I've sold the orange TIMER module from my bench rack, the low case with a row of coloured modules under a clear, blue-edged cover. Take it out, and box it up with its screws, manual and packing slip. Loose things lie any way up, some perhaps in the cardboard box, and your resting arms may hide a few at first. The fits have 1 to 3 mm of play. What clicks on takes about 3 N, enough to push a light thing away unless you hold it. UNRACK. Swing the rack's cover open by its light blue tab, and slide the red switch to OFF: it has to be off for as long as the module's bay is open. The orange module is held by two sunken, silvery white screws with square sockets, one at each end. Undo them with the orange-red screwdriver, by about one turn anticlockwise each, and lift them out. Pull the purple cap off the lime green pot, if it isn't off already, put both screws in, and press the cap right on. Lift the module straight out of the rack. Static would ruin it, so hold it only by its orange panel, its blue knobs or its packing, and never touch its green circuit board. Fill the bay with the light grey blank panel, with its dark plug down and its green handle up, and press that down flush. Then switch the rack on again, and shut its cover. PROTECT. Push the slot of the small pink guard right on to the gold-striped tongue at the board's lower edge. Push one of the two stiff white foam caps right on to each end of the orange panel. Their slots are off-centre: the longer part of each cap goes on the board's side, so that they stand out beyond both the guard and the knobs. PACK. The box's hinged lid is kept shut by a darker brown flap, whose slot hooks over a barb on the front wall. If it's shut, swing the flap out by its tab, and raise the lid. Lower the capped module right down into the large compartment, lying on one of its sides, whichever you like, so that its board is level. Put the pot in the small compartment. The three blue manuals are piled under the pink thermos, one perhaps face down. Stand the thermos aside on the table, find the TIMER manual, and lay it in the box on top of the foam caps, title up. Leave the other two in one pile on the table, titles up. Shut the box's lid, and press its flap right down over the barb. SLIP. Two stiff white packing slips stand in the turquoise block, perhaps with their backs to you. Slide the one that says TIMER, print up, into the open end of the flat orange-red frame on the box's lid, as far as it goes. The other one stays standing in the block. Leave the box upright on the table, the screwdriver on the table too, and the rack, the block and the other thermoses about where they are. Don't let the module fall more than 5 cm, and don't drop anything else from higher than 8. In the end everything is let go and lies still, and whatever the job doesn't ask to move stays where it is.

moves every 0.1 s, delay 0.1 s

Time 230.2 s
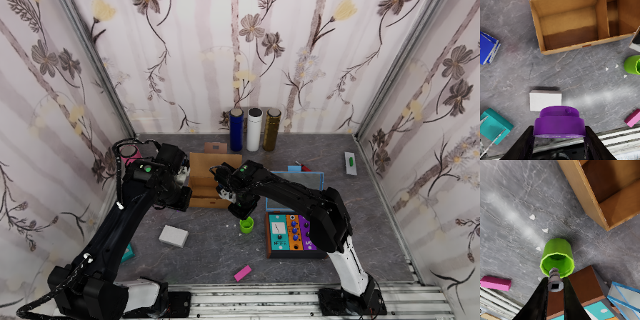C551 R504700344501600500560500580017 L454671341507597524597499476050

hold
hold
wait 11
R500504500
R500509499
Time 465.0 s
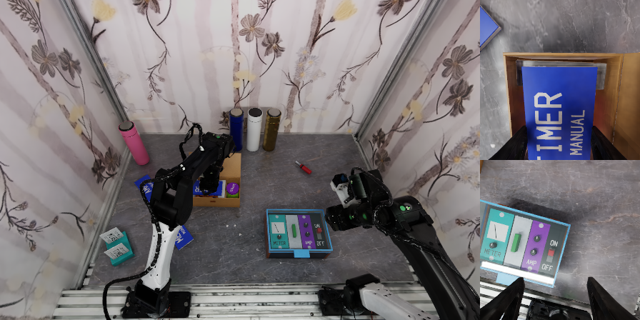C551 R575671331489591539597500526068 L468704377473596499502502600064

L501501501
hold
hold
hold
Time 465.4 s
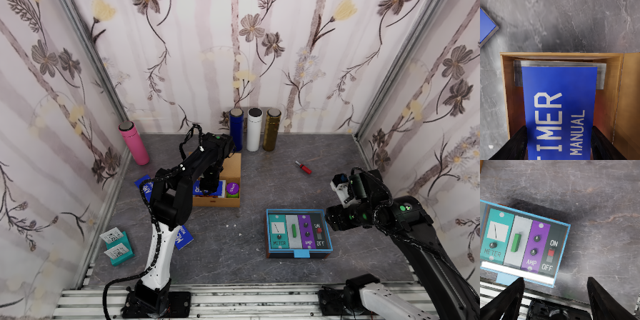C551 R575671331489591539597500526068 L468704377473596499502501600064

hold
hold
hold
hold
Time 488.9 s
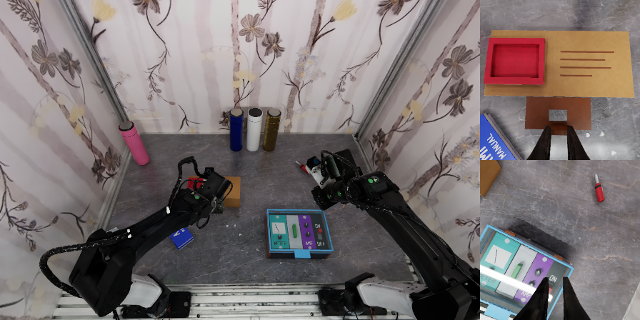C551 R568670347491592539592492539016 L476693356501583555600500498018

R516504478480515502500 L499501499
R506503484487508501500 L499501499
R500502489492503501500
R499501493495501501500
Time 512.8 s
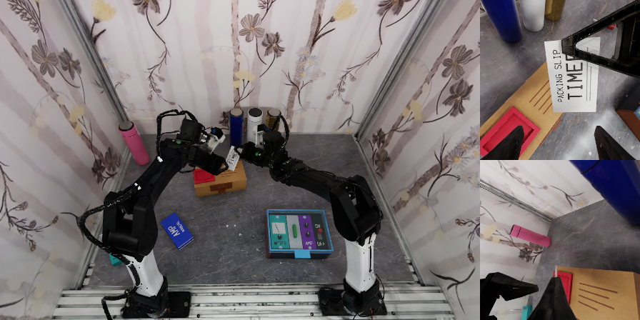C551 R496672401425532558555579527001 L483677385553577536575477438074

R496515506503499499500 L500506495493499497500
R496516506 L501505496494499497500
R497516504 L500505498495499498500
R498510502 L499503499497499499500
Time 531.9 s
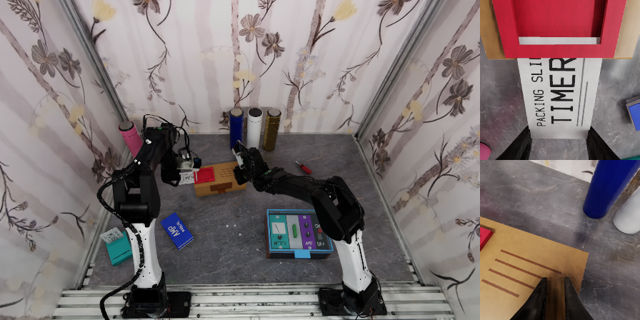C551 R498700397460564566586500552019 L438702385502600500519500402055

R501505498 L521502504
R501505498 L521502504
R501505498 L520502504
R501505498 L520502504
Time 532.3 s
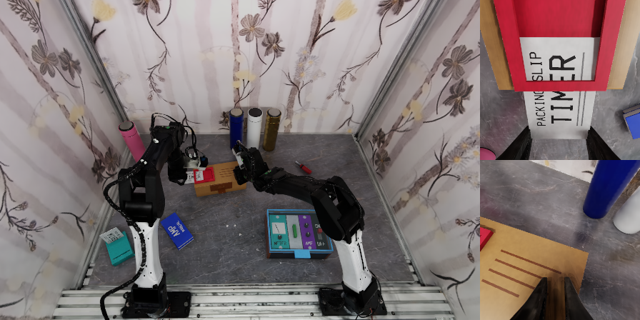C551 R498700397460564566586500552019 L443701386502600500519500402055

R501505498 L517502504
R501504498 L517501504
R501505498 L516501504
R501505498 L518501504
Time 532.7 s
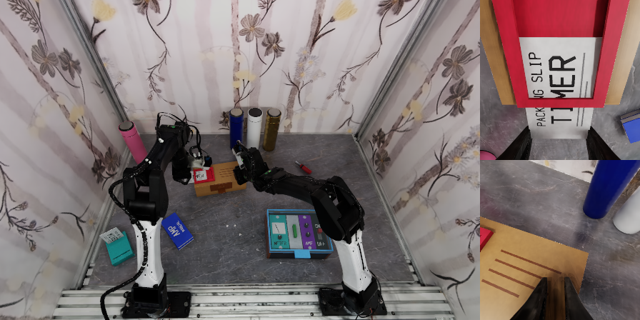C551 R498700397460564566586500552019 L446702386501600499520499402055

R501505498 L517500504501499497500
R501505498 L519500504501500496500
R501505498 L521500505501500496500
R501505498 L522500505501500496500
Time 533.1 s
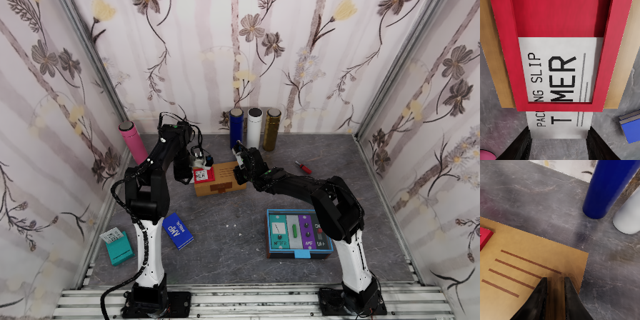C551 R498700397460564566586500552019 L447702387500600499521499402055

R501504498 L522500505501500496500
R501505498 L521500505501500496500
R501505498 L516500504501500496500
R501505498 L511500504501499496500
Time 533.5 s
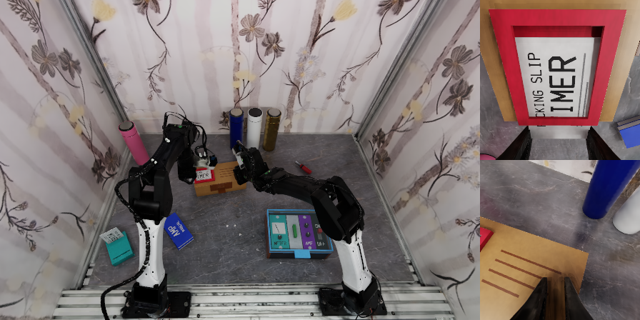C551 R498700397460564566586500552019 L451702387500600499520499402055

R501504498 L508499503501499496500
R501504498 L508500503500499496500
R501505498 L508500503500500497500
R501504498 L508500503500500497500
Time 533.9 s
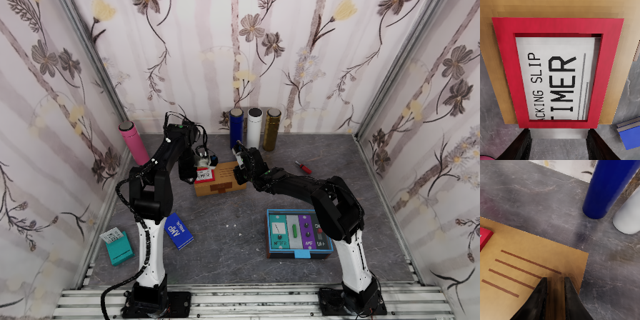C551 R498700397460564566586500552019 L452702387501600499520499402055

R502504498 L505499501
R502504498 L505499501
R502505498 L505499501
R502505498 L504499501
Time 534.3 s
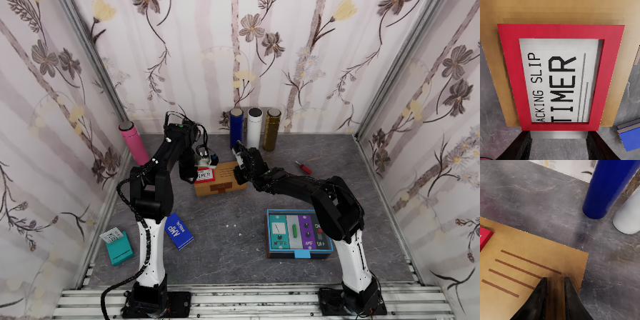C551 R498700397460564566586500552019 L452702388502600499520498402055

R502504498 L504499501
R502504498 L504499501
R502505498 L504499501
R502504498 L504499501
R502504498 L503499500
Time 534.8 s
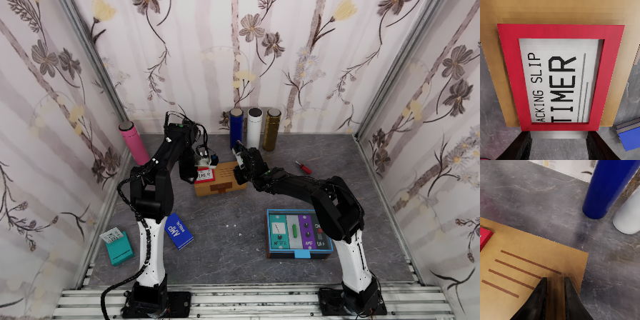C551 R498700397460564566586500552019 L453702388502600498521498402055

R502505498 L503499500
R502505498 L503500501
R502505498 L503500501
R502505498 L503499501
R501505498 L502499501
R501505497 L502500501
R501504497
R501505497
R501505497 L501500501501500499512
R501505497 L501500501501500499512
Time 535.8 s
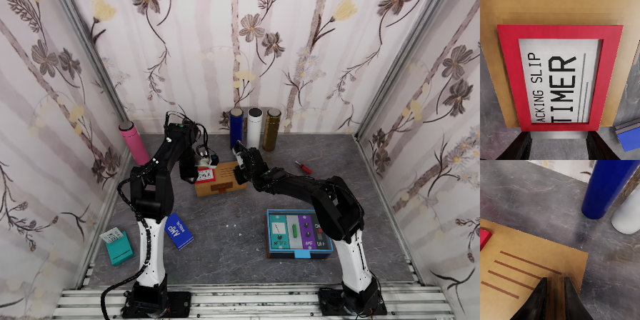C551 R499700398461564566586499551019 L453702387503600498521497402057

R501505497 L500500501501500500507
R500505497
R501505497
R500504497
R500504497 L497499499
R501505497 L494499499
R501505497497499499500 L487498497
R501504497 L480497495499500501500
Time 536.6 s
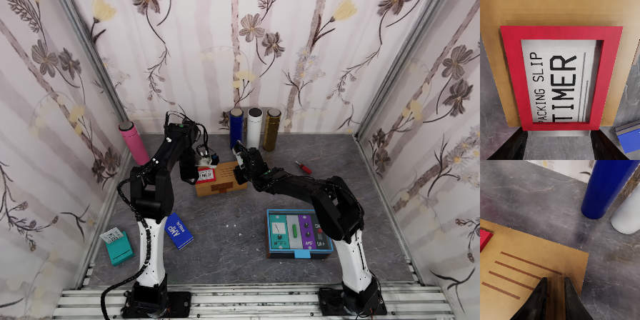C551 R499700398461564566586499551019 L453702388503600499521498402066

R500504497 L478497495
R500505497 L476497494498500503500
R500505497 L477497493498500504500
R501504497 L478497493498500505500
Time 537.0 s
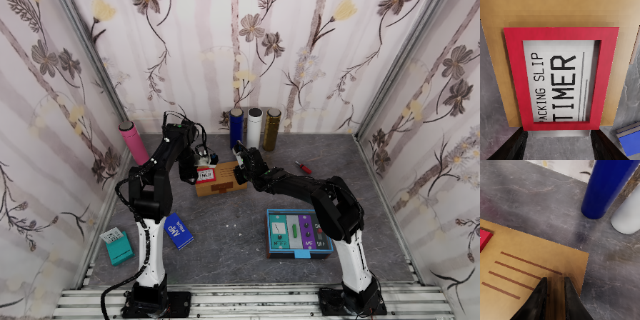C551 R499700398461564566586499551019 L453702388507600499520498402066

R500504497 L478497493498500506500
R500505497 L478497493498500506500
R500505497 L478497493498500506500
R501504497 L478497493498500506500
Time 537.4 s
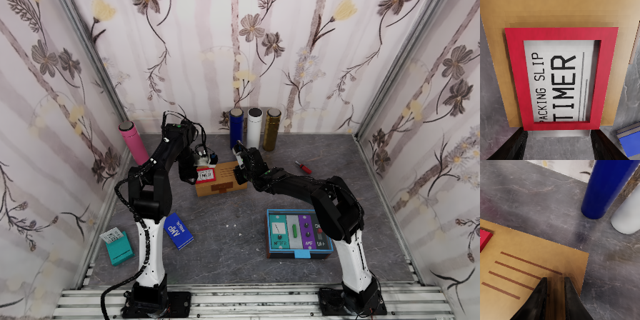C551 R499700398461564566586499551019 L453702388508600499520498402066

R500505497 L479497493498499506500
R500504497 L483497494499499506500
R500504497 L489497494499500505500
R500505497 L494499495499500504500
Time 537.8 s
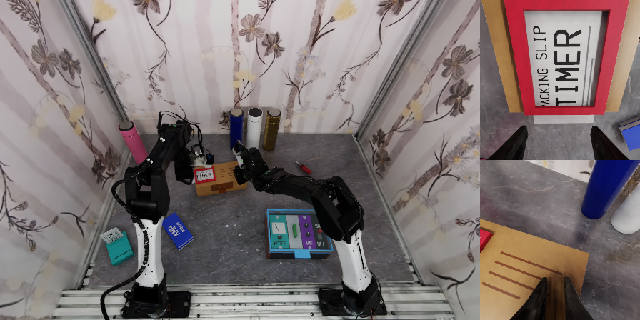C551 R499700398461564566586499551019 L449701387505600499520498402066

R500505497 L497500497
R500504497 L499501499
R501504497
R500504497 L502501500
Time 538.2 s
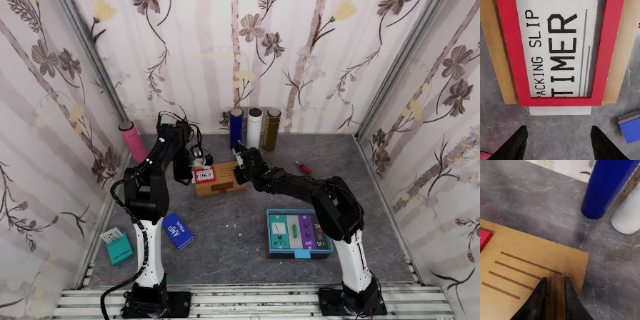C551 R499700398461564566586499551019 L448701386502600499520498402066

R500505497 L502501501
R501504497 L502501501
R501505497
R500504497
R500505497 L501501501500500499460
R500505497 L501502501500500500460
R500504497 L502503501500499500477
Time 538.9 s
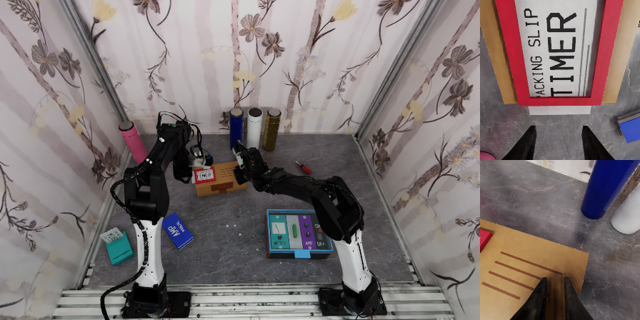C551 R499700398461564566586499551019 L448701386502600498520498402027

R501504497 L502504501
R500504497 L502505501500499501500
R500505497 L503506500
R500505497 L504506500500499502500
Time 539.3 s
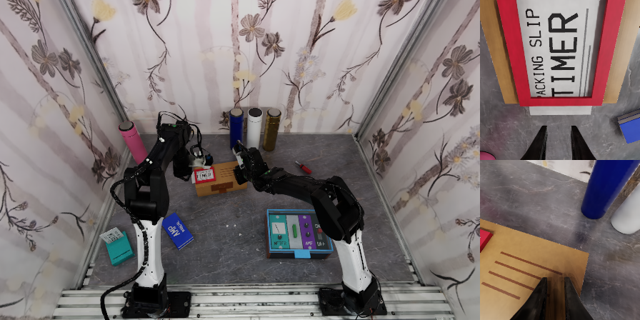C551 R499700398461564566586499551019 L448701386502600499521498402025

R500505497 L505506501
R501504497 L507504502
R501505497 L508504503
R500505497 L507504503
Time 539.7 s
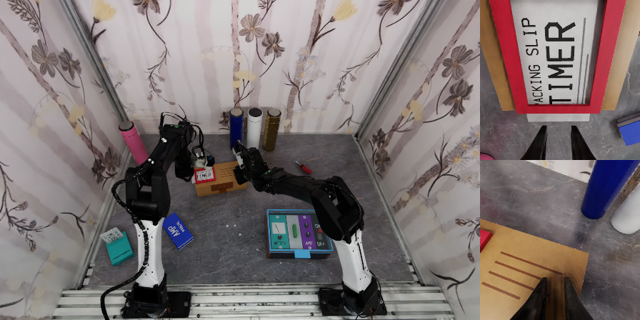C551 R499700398461564566586499551019 L449702386501600499521498402025

R500505497 L507504503
R501504497 L506504504
R501504497 L504504504
R500505497 L503504504
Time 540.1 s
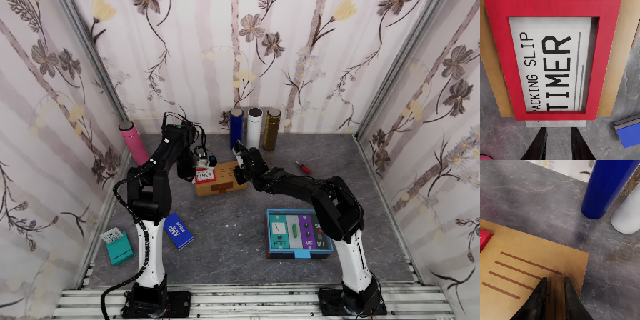C551 R499700398461564566586499551019 L451702386501600499521499402025

R500505497 L501504504
R501505497 L501504504
R501504497 L501504504
R500504497 L501505503
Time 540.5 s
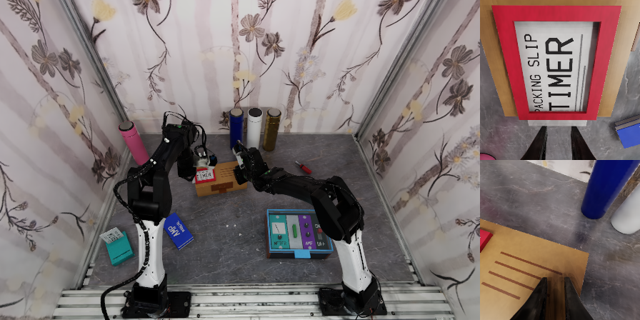C551 R499700398461564566586499551019 L451701387501600500521500402025

R500504497 L501507500
R500505497 L500506499
R500505497 L500505499
R500505497 L500505499
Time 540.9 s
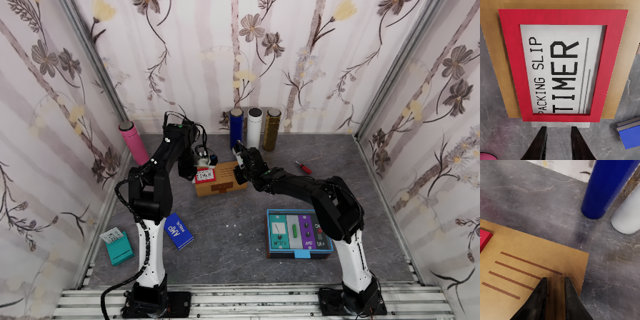C551 R499700398461564566586499551019 L451701387500600500521500402025

R500504497 L500505499
R500504497 L500504499
R501505497 L500504499
R500505497 L500504500
R500505497 L500504499
R501505497 L497504499
R500505497 L495504498
R500504497 L490502497
R501504497 L486501495
R500505497 L486495494
R501505497 L483489494
R501505497 L483486494
R500505497 L483483494
R500504497 L487483496
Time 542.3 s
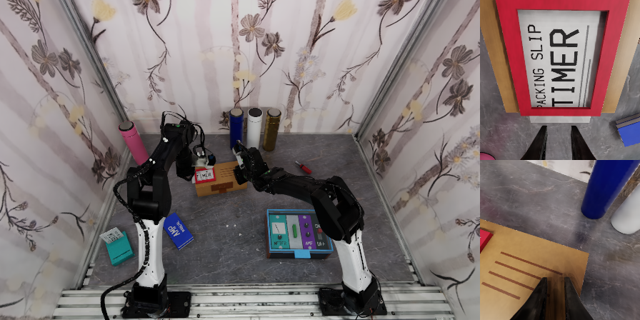C551 R499700398461564566586499551019 L448701386500600497523497403025

R501505497 L493484499
R501505497 L496486499
R501505497 L496487499
R501505497 L496487500
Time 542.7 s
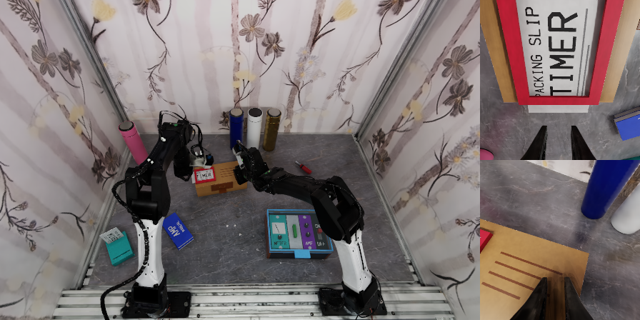C551 R499700398461564566586499551019 L448700386500600497522497403025

R500505497 L496487500
R500504497 L496488500
R500505497 L496490500
R501504497 L498491500
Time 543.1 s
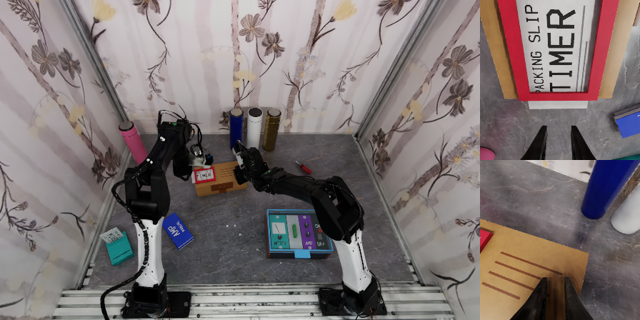C551 R499700398461564566586499551019 L447699386500600497521497402025

R500505497 L499491501
R500504497 L500492501
R500505497 L501492501
R501505497 L501494501
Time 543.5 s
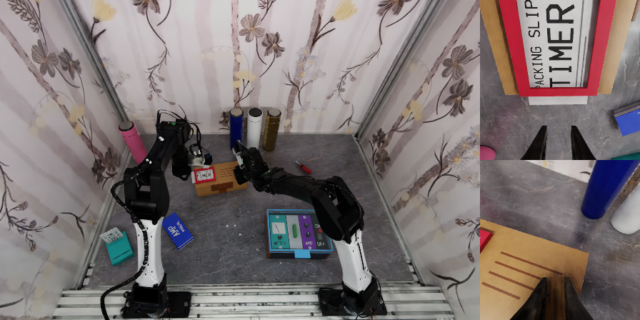C551 R499700398461564566586499551019 L447698386500600498521498402025

R500504497 L500497501
R501505497 L500501500
R500504497
R500505497
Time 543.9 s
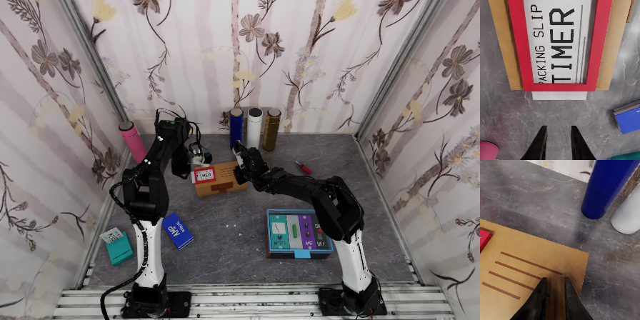C551 R499700398461564566586499551019 L447697386500600499521499402025

R501505497
R501504497
R500505497
R500504497
R500504497
R501505497
R501505497
R501504497
R500505497
R501505497
R501505497
R500498497 L499495492501492499500
R500492498498499499500 L497490483502484498500
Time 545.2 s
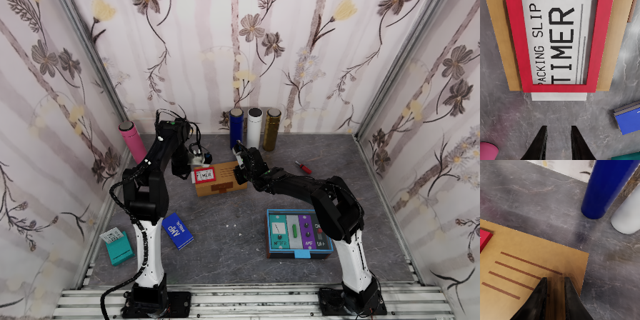C551 R499700398461564566586499551019 L447697386500600499521499402025

R500479498499500499500 L494481472504473497500
R501465499 L493472468507464495500
R516460488497501500500 L493469467509459494500
R531455477495503500500 L494471467509456493500
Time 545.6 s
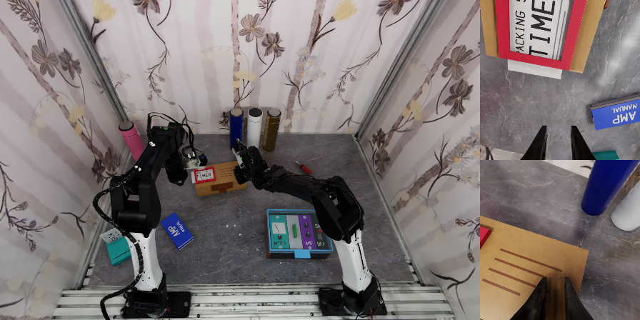C551 R499700397463568564586499551019 L444692375501600501544500410025

R547451465493505499500 L495474467509456493500
R557446460493506499500 L495477468508455493500
R560441462494507501500 L495477467508455492500
R560442462495507501500 L494476467508454492500
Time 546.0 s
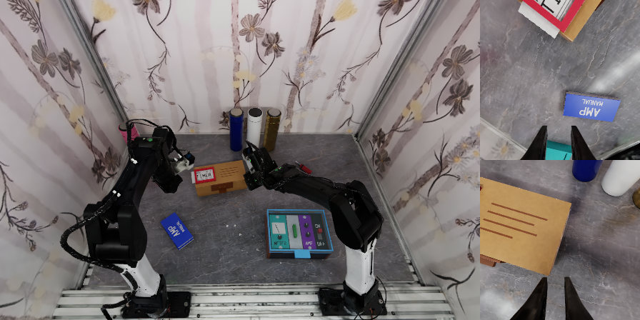C551 R516696383473581553588498547019 L440682359503599512580505440025

R558446460494507501500 L493476466507454492500
R557452457493507500500 L493476466507454492500
R558456456492507500500 L493480469504459493500
R560459455492507499500 L493485472502464494500
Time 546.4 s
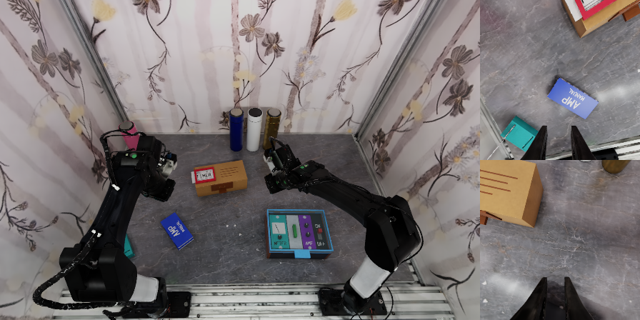C551 R533688371480587545591499541019 L439674349503597523597503474025

R560460453491507499500 L495493483500475496500
R560461452491506498500 L496501491498484498500
R559463450491505498500 L497504498498491500500
R560465449491504498500 L497504501498495500500
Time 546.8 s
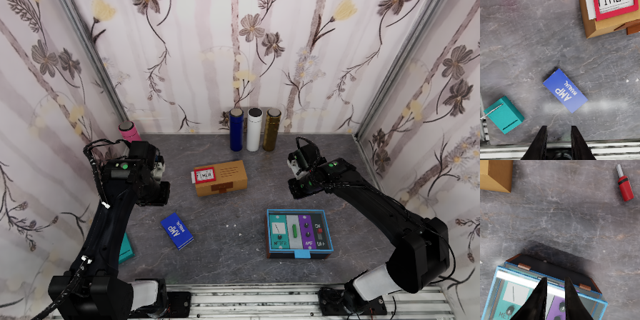C551 R555680356490594532595500530019 L438670343502597526600499498025

R554466453493503498500 L498503502499497501500
R547468456494501498500 L498503502
R527473471 L498502502
R512475484503497501500 L499502502
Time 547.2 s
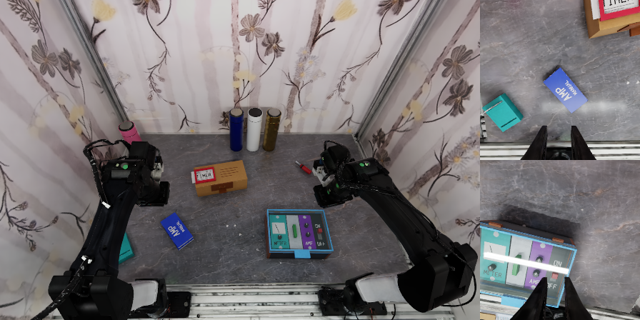C551 R570677345496598519597499524019 L437670343501597526600499500025

R501477496507497503500 L500502502
R498476501510497504500 L500502502
R497476504511498504500
R497476505511498504500
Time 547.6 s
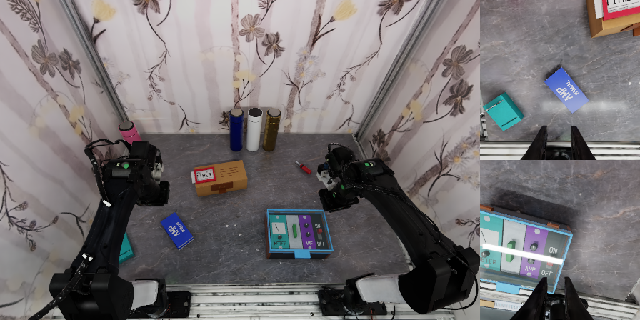C551 R572677341497599514597499525019 L437671343500597525600499501025

R498478505510498504500
R499485504508499503500
R499494503504500501500
R500499503
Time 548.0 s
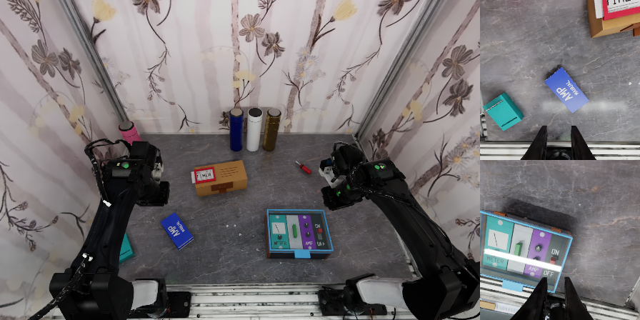C551 R571671341494597523596500527019 L437671343500597525600499501025

R500501503
R500501503
R500502502
R501502502
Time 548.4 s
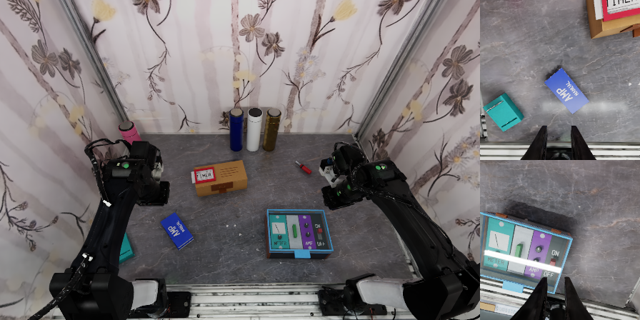C551 R571670342493597524596500527019 L437671344500597525600499501025

R501502501
R501502500
R501502500
R501502500
hold
